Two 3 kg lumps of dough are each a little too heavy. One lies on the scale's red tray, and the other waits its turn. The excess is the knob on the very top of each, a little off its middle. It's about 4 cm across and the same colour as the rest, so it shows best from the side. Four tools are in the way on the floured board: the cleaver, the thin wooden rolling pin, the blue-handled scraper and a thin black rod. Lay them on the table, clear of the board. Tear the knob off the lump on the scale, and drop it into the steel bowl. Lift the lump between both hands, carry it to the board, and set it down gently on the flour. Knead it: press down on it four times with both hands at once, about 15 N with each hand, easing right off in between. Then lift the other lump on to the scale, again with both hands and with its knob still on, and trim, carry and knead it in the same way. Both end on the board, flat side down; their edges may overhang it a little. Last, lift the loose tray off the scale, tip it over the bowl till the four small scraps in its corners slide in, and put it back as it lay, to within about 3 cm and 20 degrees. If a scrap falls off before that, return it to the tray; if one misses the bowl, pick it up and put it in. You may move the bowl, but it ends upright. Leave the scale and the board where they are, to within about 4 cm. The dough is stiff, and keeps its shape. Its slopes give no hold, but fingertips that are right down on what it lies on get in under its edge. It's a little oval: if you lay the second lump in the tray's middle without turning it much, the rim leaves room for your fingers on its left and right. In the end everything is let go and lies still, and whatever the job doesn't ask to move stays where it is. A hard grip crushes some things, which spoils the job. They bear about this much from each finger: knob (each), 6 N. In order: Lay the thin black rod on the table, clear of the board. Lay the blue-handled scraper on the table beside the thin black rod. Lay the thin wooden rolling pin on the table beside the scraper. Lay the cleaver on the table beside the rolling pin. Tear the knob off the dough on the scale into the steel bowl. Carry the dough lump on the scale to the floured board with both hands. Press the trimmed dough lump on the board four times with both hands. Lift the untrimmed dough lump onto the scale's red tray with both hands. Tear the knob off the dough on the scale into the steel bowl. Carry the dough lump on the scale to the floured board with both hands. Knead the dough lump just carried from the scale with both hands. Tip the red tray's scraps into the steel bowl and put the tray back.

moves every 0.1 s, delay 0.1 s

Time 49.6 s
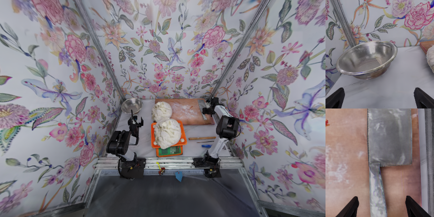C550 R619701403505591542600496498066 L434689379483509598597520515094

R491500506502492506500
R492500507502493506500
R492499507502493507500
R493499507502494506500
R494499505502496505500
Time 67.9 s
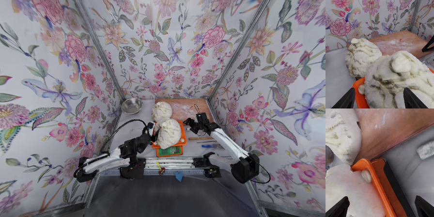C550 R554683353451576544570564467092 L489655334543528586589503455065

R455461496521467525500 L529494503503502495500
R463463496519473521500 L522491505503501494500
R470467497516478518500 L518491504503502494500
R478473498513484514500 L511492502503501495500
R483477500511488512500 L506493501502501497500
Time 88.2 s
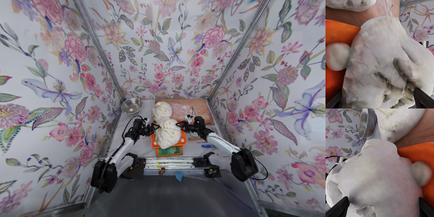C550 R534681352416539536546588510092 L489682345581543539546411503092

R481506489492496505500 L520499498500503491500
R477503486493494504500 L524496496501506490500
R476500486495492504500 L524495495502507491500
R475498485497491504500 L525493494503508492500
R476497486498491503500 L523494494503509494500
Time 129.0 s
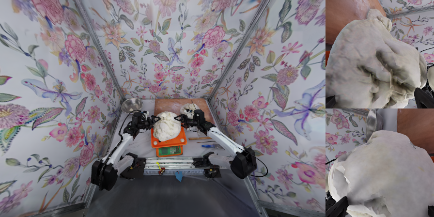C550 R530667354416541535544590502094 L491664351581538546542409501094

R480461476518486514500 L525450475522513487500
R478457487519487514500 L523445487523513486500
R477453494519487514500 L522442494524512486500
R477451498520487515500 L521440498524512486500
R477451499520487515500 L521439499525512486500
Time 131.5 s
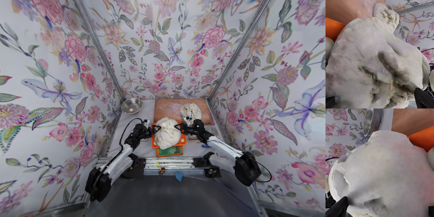C550 R531680346414536537543590512094 L491678342579535550543410495094

R484504497504491505500 L515489502509507494500
R488524492495492501500 L512509498500506497500
R491536487489492498500 L510521494494506499500
R494548483483493496500 L507533490488505502500
R494548483484493495500 L507532490488505503500
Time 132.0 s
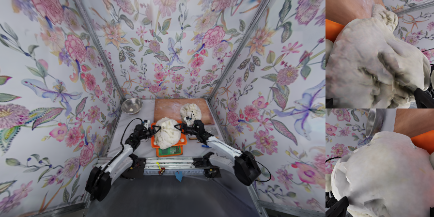C550 R530680347414534537541590514094 L492679342579533551542409494094

R494547482484492495500 L507532490488505503500
R494547482484492495500 L506532490489505503500
R494547482484492495500 L506532490489505503500
R494547482484492495500 L506532490489505503500
R494547482484492495500 L506532490489505503500
R494547482484492495500 L506532490489505503500
R494547482484492495500 L506532490488505503500
R505556488481499492500 L497542492485501506500
R516564494478505489500 L488552493481496508500
R520564493478505488500 L485552491481496509500
R524564493478505487500 L481553489480496510500
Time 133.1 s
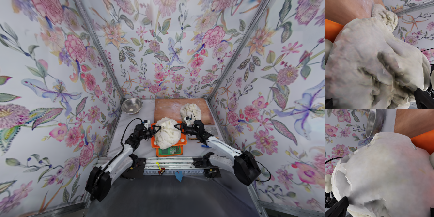C550 R530680347413533538540591513093 L492679342580532551541409494094

R529562491478504486500 L477550484480497511500
R534559491478504484500 L472547481480497513500
R537555490479504481500 L471542479480498515500
R534550488479502480500 L472540479479499518500
R527549487478501480500 L476540482478499518500
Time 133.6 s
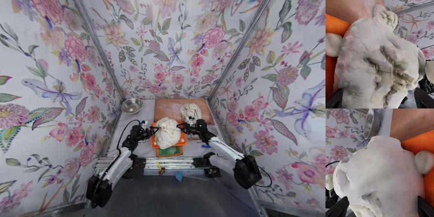C550 R536679347415536539543589513093 L487678339579534551543410494094

R524551486477500481500 L479540483479499517500
R519552486475501483500 L482536484479498514500
R518549489475502485500 L482535484478496513500
R516546491475503487500 L482532485480496513500
R515545493475504488500 L483529487482496514500
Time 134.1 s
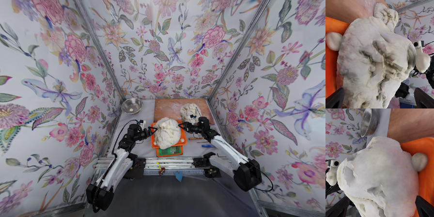C550 R540675347417542537550585516093 L484672335578539550549413490094

R514549493474505489500 L486529489490496521490
R513552494473505489500 L489528490497496527490
R513555495472505488500 L493529492504496534487
R513555496472505488500 L493532498509494538492
R513556496472506488500 L493537507512490541488
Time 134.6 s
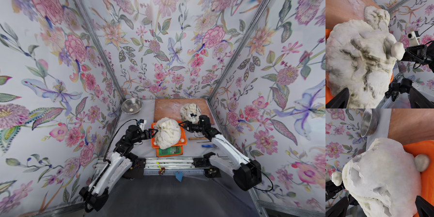C550 R540672348417543536551585514093 L487662330577538552557423472079

R513556495472506489500 L492540513516488542492
R512550497475506490500 L494533519522486541490
R510543500478506491500 L498524525528485540494
R508536502480506492500 L502516528531485538500
R507534503481506492500 L505510530534484536500
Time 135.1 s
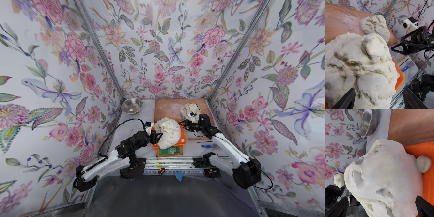C550 R539670349418544536551585513093 L495658326569537562572454448065

R507533504482507493500 L503509531531484532500
R507533504483506493500 L501509529527485529500
R506532504485506493500 L496510525520486524500
R505528505487505494500 L495512521515487521500
R506534504485505493500 L494522516508488520500
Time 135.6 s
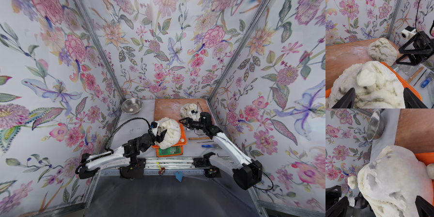C550 R539662350416539539548586518093 L501648331561518577580484442065

R507542505482506492500 L494531514503489520500
R507549505480506491500 L494538514499490520500
R507552504479506491500 L494542513497491520500
R508552504479506491500 L494544512496491521500
R508553505480506491500 L495545512496491521500
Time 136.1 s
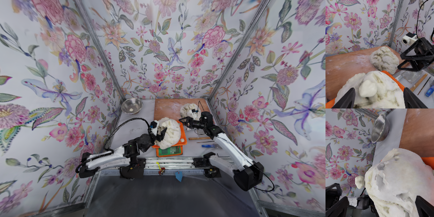C550 R538659350416536540546586521093 L501643332559511580581488443065

R508552504480505491500 L495543510496492520500
R507548501481504492500 L493537508496494517500
R506537497485503493500 L493528504496496513500
R505522496490502496500 L494522501497498509500
R503510498495501498500 L495515501498498506500
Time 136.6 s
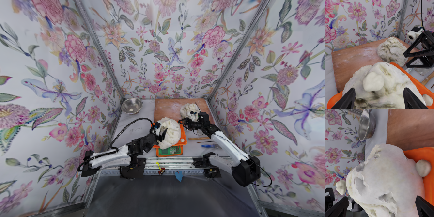C550 R539670351420547537553585507093 L501652334551521583585499448065

R501504499 L497510500499499503500
R500502500 L499504500
hold
hold
hold
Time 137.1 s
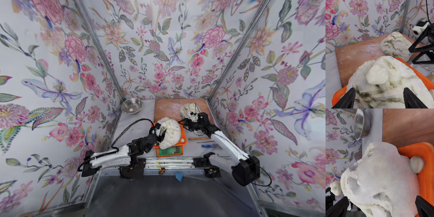C550 R540672350421550536554584503093 L500655334549525584586502449064

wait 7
L503500504
L504503508
L507506515499500500491
L510508519499500500491
L513508520500501501494
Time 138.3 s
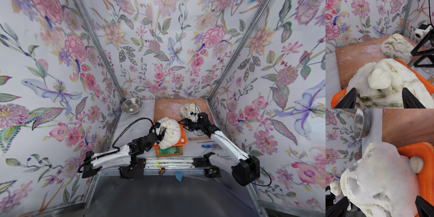C550 R540672350421550536554584503093 L500655337548524585587500451058

L515507519
L513505515
L511499512502503498500
L509501506501503498500
L506504503
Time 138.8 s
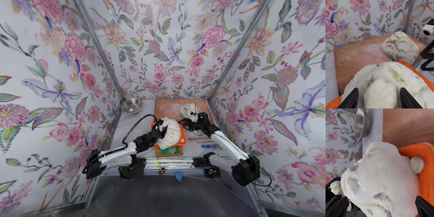C550 R540672351421549536554584503093 L504660344547526584587501451055

L504504501
L502502501
L502500501
L502500501
L501501502
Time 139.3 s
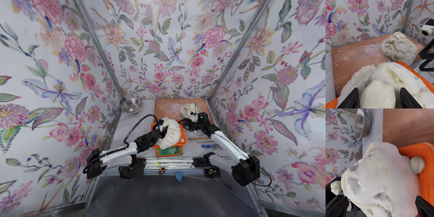C550 R540672351421549536554584503093 L505660344548525584587500450055

L501501502
hold
hold
hold
hold
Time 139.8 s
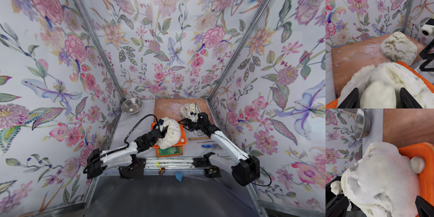C550 R540672351421549536554584503093 L505661345549525584586501450055

hold
hold
L500500500500499500487
L500499500500499500487
L500499500500499500493
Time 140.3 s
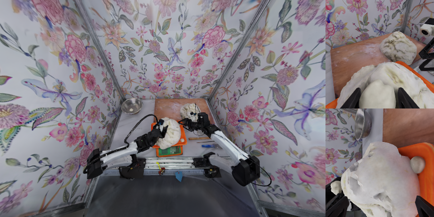C550 R540672351421549536554584503093 L506661345549525583586501449046

hold
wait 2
L499499500500499500493
L499499500500499500493
L499500500500499500495
hold
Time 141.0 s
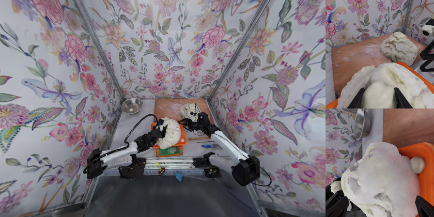C550 R540672351421549536554584503093 L505661345548525584587501450038

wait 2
L501490501502500497500
L503479501504501493500
L503473501505500491500
L504467501506500490500
L504465501506500489500
L503462502507500489500
L503460502507500489500
L503458502507500488500
L503456501507500488500
L503454501507500488500
L503452501507500488500
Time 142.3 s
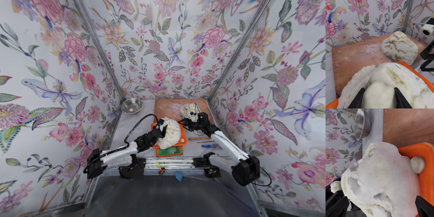C550 R540672351421549536554584504093 L505660345548526584587501450037

L503451502507500488500
L503448502508500487500
L503446502508500486500
L503446502509500485500
L503447502509500484500
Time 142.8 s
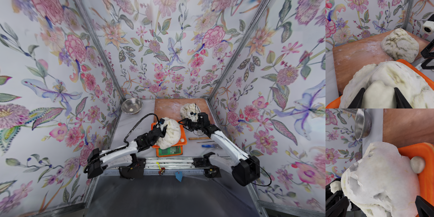C550 R540672351421549536554584504093 L505660345547529583587504450037

L504447501509500483500
L504447501509500483500
L504447501509500483500
L503447502510500483500
L503449502510500483500
L503455502509500485500
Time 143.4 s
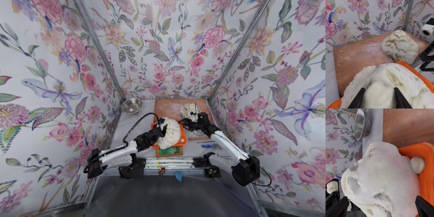C550 R540672351421549536554584504093 L506653345548524584587500451037

L503493500502501496500
L506529500496502508500
L506538500494502512500
L504533499495502510500
L501523499496502507500
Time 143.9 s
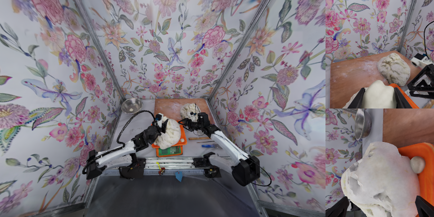C550 R540672351421549536554584504093 L506642346549510586587492451037

L501512499498502504500
L501505499
L501502498
hold
hold
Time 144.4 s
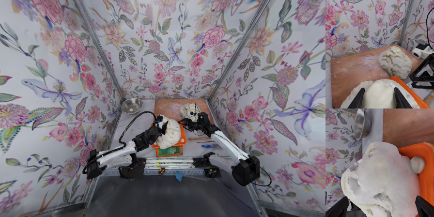C550 R540672351421549536554584504093 L506647345550515585586495450037

hold
L499498500
L499498500
L499498500
L500498500
L500498500
L500498500
L494501505499499500500
L489504510498498500500
L475513525495495502500
L464522536493493503500
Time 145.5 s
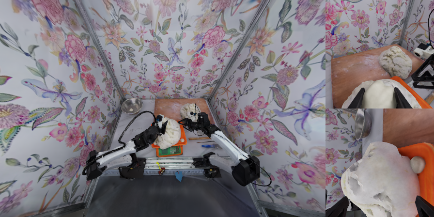C550 R540672351421549536554584504093 L504647347549516586587495451037

L454530546491493504500
L452534548489495504500
L453535549489497504500
L457536549489499504500
L459536549489500504500
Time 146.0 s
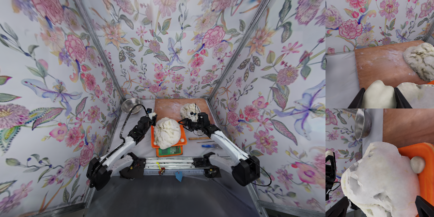C550 R540672351421549536554584504093 L481658368533527590594494468037

L460531551491500503500
L460523553494500501500
L459512557497500501500
L457506560500499501500
L455506561500499502500
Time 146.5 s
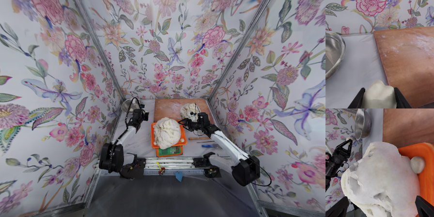C550 R540672351421549536554584504093 L459677387523547585597493477037

L454510561499498502500
L452514561498498503500
L451517561497496503500
L449521559495496504500
L451524554493495504500
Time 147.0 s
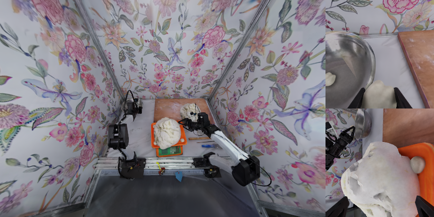C550 R540672351421549536554584504093 L439685411515552584599495485037

L453528548491494504500
L462529536491494504500
L469529527491494503500
L474535517492496503500
L474540513495497502500
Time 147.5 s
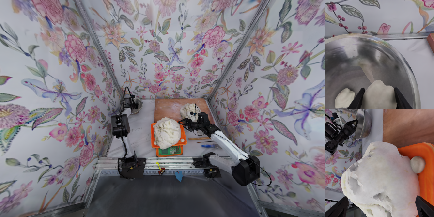C550 R540672351421549536554584504093 L424694428508560580600499491037

L477537508496497501500
L480530508
L487514508
L492504509503499501500
L493499509503500501500
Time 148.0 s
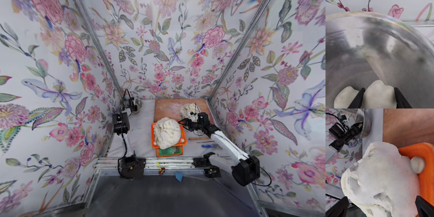C550 R540672351421549536554584504093 L419706429505565576600499494037

L493500508
L494502507
L494502507
L494501506
L496501504
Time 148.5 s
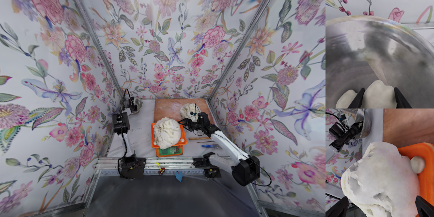C550 R540672351421549536554584504093 L418705430505563577600500494037

L498500502
hold
hold
hold
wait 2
L501499500500500500519
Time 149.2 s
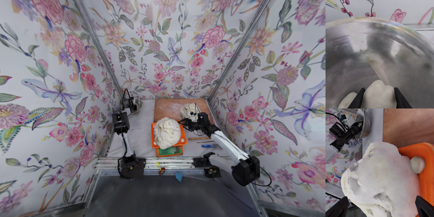C550 R540672351421549536554584504093 L417706431505563578600500494037

L501499499500500500519
L501497499500500500511
L502497499
L503485497
L504473495
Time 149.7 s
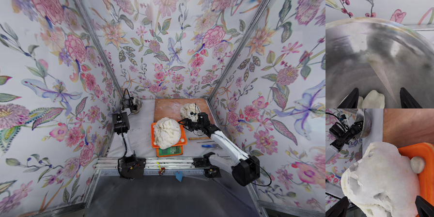C550 R540672351421549536554584504093 L417705431505563578600500494055

L507459492
L509447488
L516444480499500496507
L520449473497500491507
L532461456493501484514
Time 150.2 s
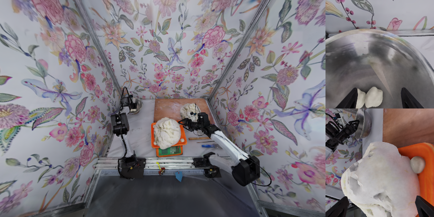C550 R540672351421549536554584504093 L417695429505563578600499494060

L543471442489502479510
L554480429486502476513
L560484423484503475508
L561486422485503475512
L560489421485502475508
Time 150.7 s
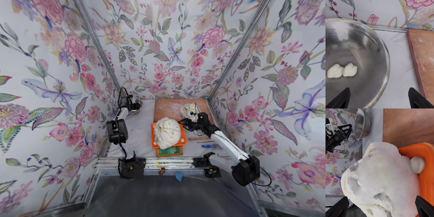C550 R540672351421549536554584504093 L432682410521566572597477492080

L558490420484502476510
L557491420484501476507
L557492421484502475505
L556495420484501475500
L555498420483502475500
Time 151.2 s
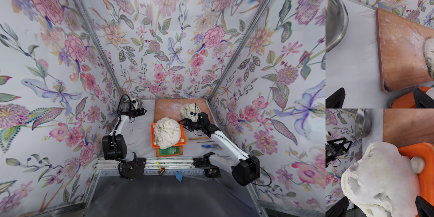C550 R540672351421549536554584504093 L453675384542565563587451492092

L555500421482502475500
L552500423482502474500
L550501425481501474500
L542502435482500476500
L535502445483500479500
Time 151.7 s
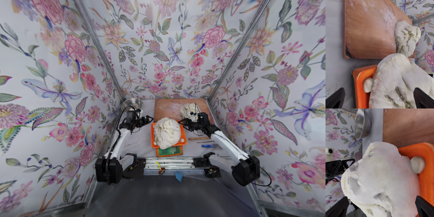C550 R540672351421549536554584504093 L473672357563557552569428496092

L524502461486499484500
L516502472488499488500
L509504483492498492500
L505506488494499495500
L503507490495499498500
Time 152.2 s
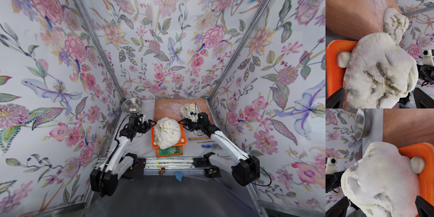C550 R540672351421549536554584504093 L481670346572551546556417504092

L502507491496500499500
L501507492497500499500
L501507492497500499500
L501506493
L501503495
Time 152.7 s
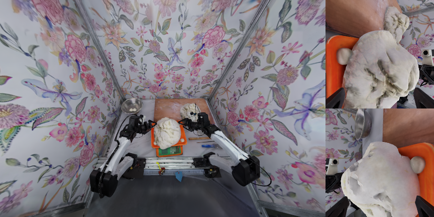C550 R540672351421549536554584504093 L482671345573551546555416506092

L500502497
L500502498
L500502498
hold
hold
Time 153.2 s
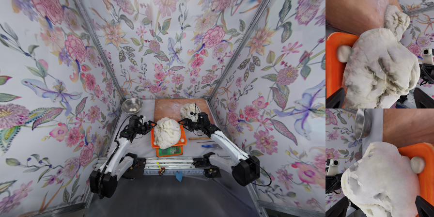C550 R540672351421549536554584504093 L482672344573551545554416507092

R498508500 L501508499
R497515500501502500500 L502515500499501500500
R495526500502503500500 L504523501
R494534500501504500500 L506525504502502500500
R493528501502503501500 L507521506503501500500
R493519503503503501500 L506516509504500499500
